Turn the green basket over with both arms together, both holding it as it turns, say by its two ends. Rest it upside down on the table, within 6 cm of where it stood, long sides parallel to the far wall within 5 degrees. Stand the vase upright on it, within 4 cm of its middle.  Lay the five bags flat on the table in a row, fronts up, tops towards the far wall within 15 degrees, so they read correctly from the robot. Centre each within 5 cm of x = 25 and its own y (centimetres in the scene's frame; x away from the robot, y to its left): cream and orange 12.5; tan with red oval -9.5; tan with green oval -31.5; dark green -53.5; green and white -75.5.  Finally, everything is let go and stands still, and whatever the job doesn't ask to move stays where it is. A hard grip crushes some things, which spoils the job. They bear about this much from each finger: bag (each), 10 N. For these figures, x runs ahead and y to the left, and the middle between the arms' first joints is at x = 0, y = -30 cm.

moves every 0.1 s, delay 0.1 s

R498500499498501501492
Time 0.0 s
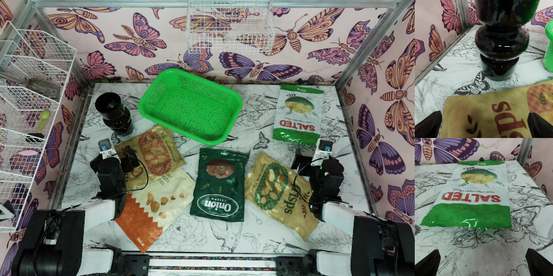C563 R594706340513544589599499485094 L414706341469542585594503533093

R497501497497502503492
R492501493492504507484
R488497490489507510484
R484494486484511513484
R484495481479514514484
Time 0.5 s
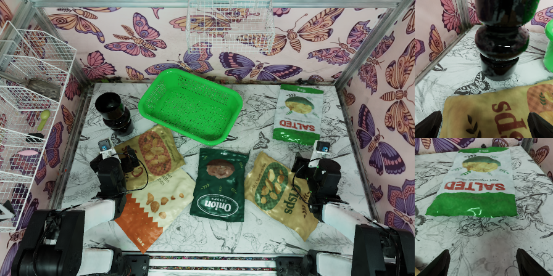C563 R590708337512553584599503484071 L414706341469542585594503533093

R484501472472516514486
R484507463467518514492
R483510454462520514500
R483509447460523514500
R484510445459527515500
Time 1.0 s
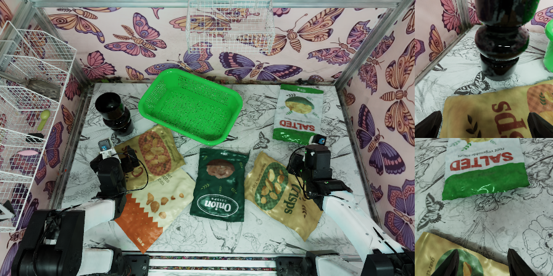C563 R580705331510577563594514468054 L414706341469542585594503533093

R485513443458531515500
R487518445460536516500
R487518449464539517500
R489516458470540515500
R489513466475539513500
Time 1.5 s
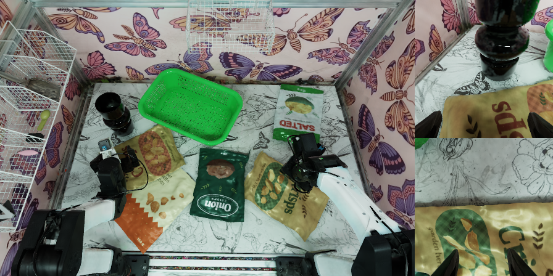C563 R573709316506598521572510432054 L414706341469542585594503533093

R492508477482531509500
R494504483487524506500
R497500489492516503500
R499497493494510502500
R501497495496506500500
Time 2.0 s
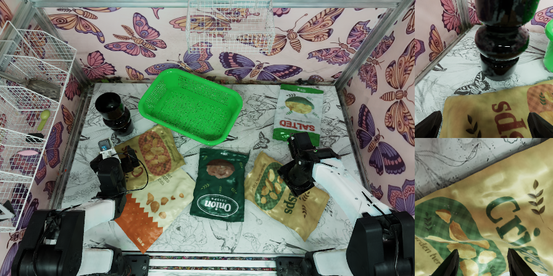C563 R569713310499600503548503412054 L414706341469542585594503533093

R501497496496504500500
R502498496496503499500
R502497496496503499500
R502498496497502499500
R501499496
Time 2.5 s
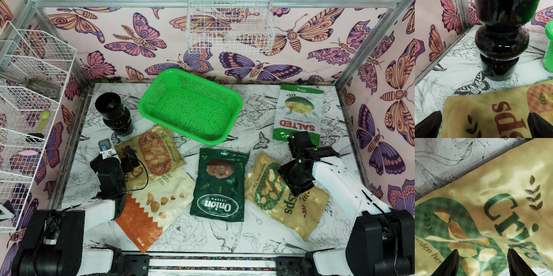C563 R569712309499600501545502411054 L414706341469542585594503533093

R501500497
hold
hold
hold
hold
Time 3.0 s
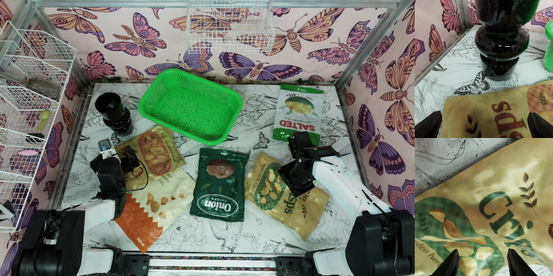C563 R569712308499600499544500410054 L414706341469542585594503533093

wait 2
R501503502
R501506502
R501508502
R502510502
R502512501
R503514499
R503515497
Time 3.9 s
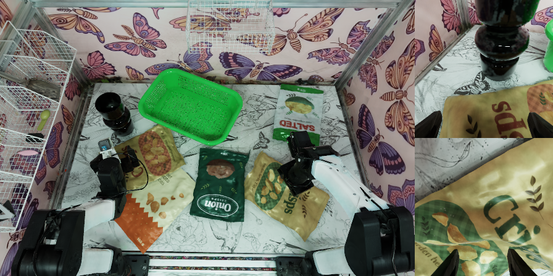C563 R569714310499600500543501410054 L414706341469542585594503533093

R503515497
R503512497
R502513497
R502513497
R502515496
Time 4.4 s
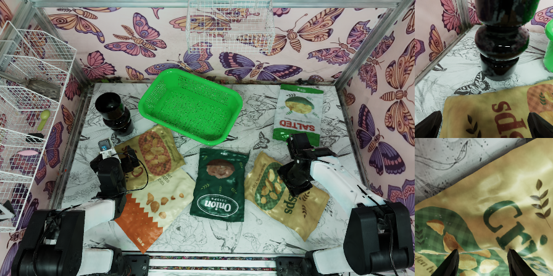C563 R570717310499600500543501410054 L414706341469542585594503533093

R502515496
R502515496
R502514497
R502514497
R502515497
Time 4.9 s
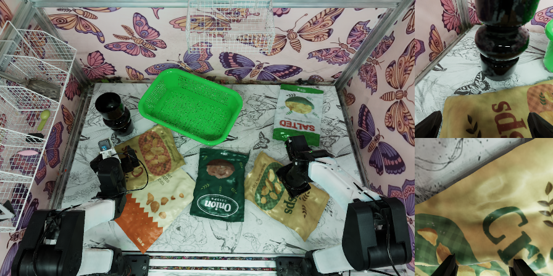C563 R570721310499600500543500410054 L414706341469542585594503533093

R502513496
R502510496
R502507497
R502506496
R502506496
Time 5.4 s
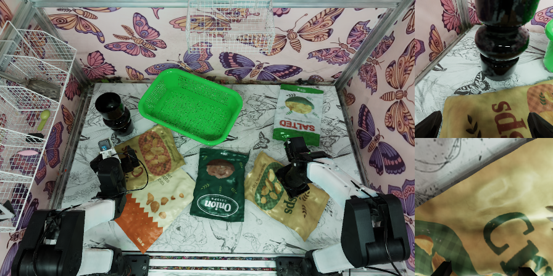C563 R570723310499600500543501410054 L414706341469542585594503533093

R502504496500499500488
R502502498500499500488
R501501499500500500493
hold
hold
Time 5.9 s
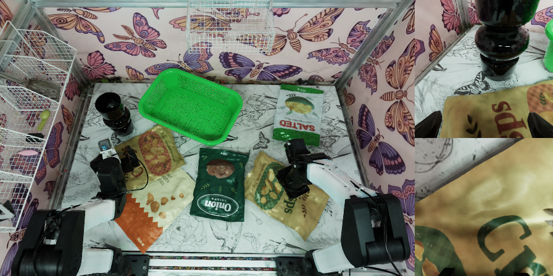C563 R570724309499600500543500410044 L414706341469542585594503533093

hold
R500500500
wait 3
R503499500
R507498500
R514492500
R520486501
R520476500
R514466500
R506464503
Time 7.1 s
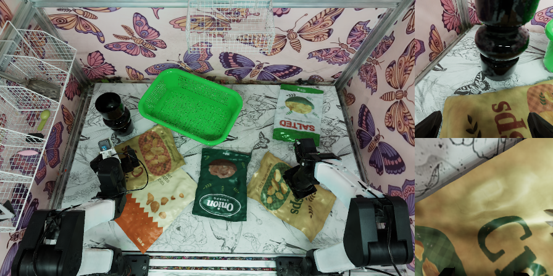C563 R576723308499600498542499409044 L414706341469542585594503533093

R502467504
R500477501
R499484500
R499487501
R499488504
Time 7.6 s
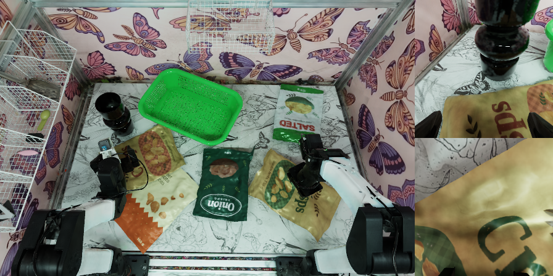C563 R577716308499600498543498410044 L414706341469542585594503533093

R499488506
R499488506503500500500
R499489506503500500500
R499493503
R499497501
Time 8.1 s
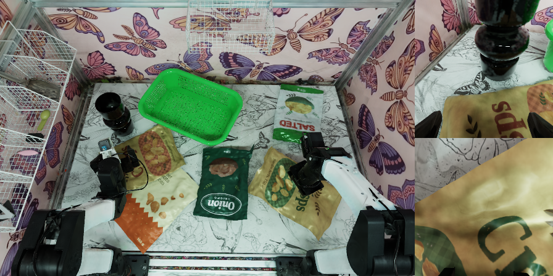C563 R577714309499600500543500410044 L414706341469542585594503533093

hold
hold
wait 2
R501499500500497500500
R503498500500493501500
R507494499500483501500
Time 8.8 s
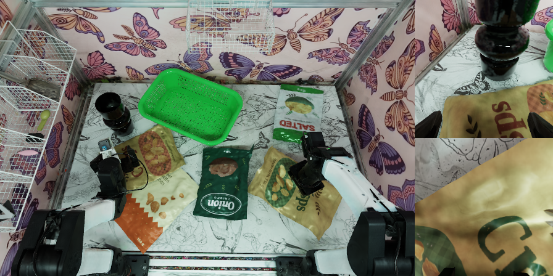C563 R577713309499600500544500410044 L414706341469542585594503533093

R510491498500473501500
R512489497500463501500
R514489497501455500500
R515491497501450500500
R515493497501448500500
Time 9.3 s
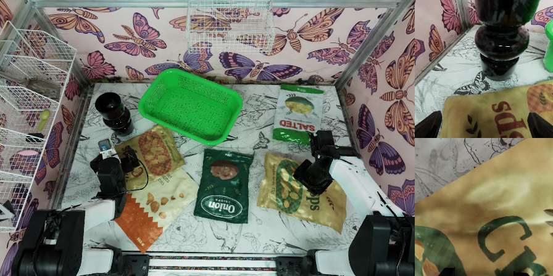C563 R582710309499600500572501431044 L414706341469542585594503533093

R515495498501447500500
R515496499501446500500
R515496500501445500500
R515497500501445500500
R515498499501445500500
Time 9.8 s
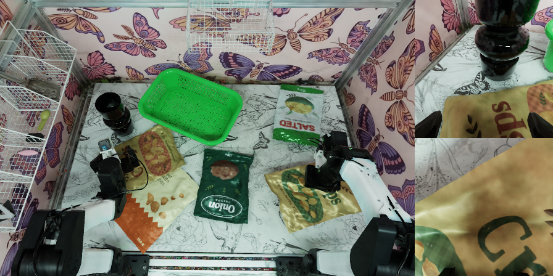C563 R590708308498600500599501484044 L414706341469542585594503533093

R515499498501445500500
R516499496500445500500
R517500494500444501500
R520503492499445501500
R523505490499445501500
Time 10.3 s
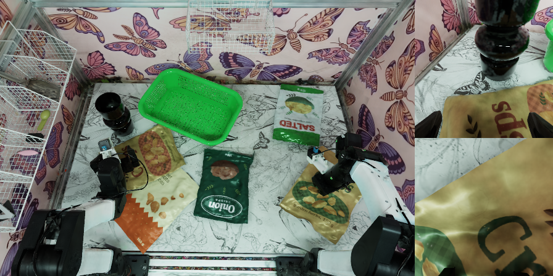C563 R598708308499600499589501545044 L414706341469542585594503533093

R521514489499446501500
R519524489499448502500
R509537492499461502500
R502545496499475503500
R497540500500486503500
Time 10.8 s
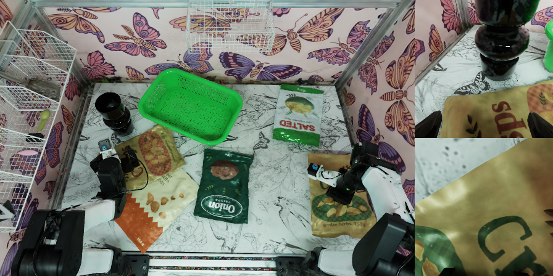C563 R606713304501600498554501584044 L414706341469542585594503533093

R497531502500492502500
R497518503502495502500
R496512502501497502500
R495511497499498503500
R494511495498499504500
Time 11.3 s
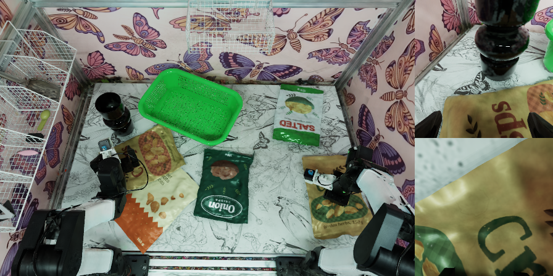C563 R607720306502600500547499588044 L414706341469542585594503533093

R494511494497499504500
R493511494497499504500
R493510495498499504500
R494506497499500503500
R496502500
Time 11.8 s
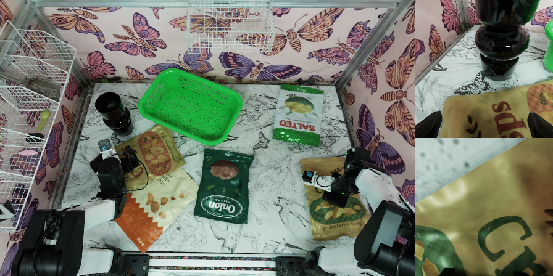C563 R606722304501600497546502589044 L414706341469542585594503533093

R498500501
hold
hold
hold
hold
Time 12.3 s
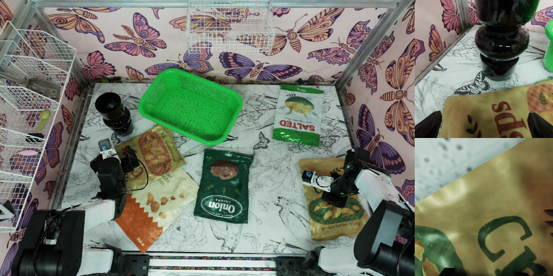C563 R606722304499600498546502589044 L414706341469542585594503533093

R500500500500500500510 L502500501498501500492
R500500500500500500510 L503501502496501500492
R500500500500500500507 L508502504490503499484
L513500507486505498484
R500497500 L519498507480508496484
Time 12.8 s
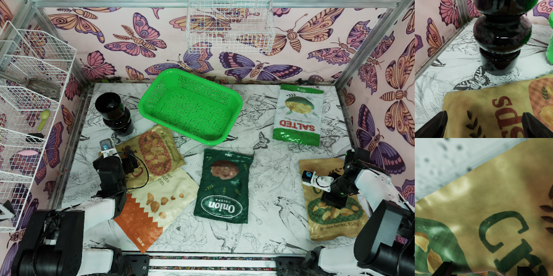C563 R606722304499600498546502589053 L415708341470548582595505532077

R500493500 L523502503474509495484
R496478501499498499500 L525508495467510493485
R491464502498496499500 L527513488463510492492
R467458508497488499500 L528516480458510490500
R445458511496482499500 L530520475455510489500
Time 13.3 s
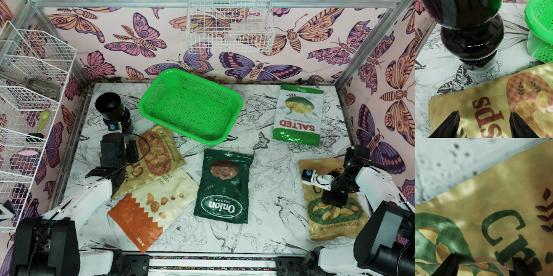C563 R603718306498600496543504590054 L423703346482570569598506519054

R427467508494478501500 L531525469450510488500
R425473504493479503500 L532525464448510488500
R426481504494482504500 L529526461449509490500
R424487504494483505500 L525526460452508492500
R422493505495484504500 L517523461461506495500
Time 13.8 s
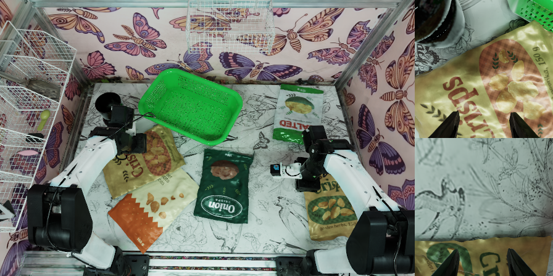C563 R574708313498600492509508599054 L434707344498596527600501505054

R421495506497484504500 L511517465469505497500
R421496507500486503500 L506508471479503499500
R421498508502487503500 L504501480487503500500
R421501508504488501500 L503499486492502500500
R421504509506489501500 L503500489494502500500
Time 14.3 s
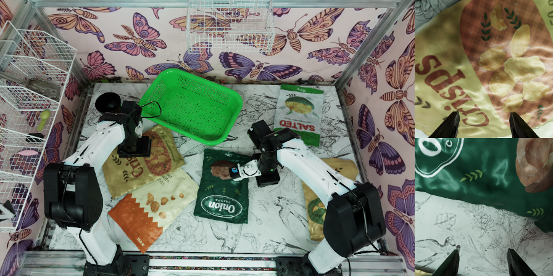C563 R540708317497599490481509598054 L436712338500600501600500502054

R431508510507493499500 L502500491495502500500
R441510511508496497500 L502500493496502500500
R463508511507499496500 L502500494496501500500
R479504510506501496500 L501500496
R493499508505502497500 L501501498
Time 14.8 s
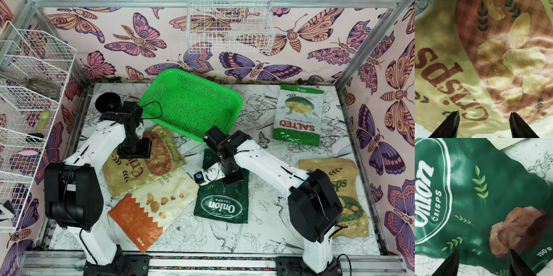C563 R515713318499600494468506595054 L437712336500600497600500501054

R498496508504503498500
R499496507503502499500
R499497506503502499500
R499497505503501499500
R499497505503501499500
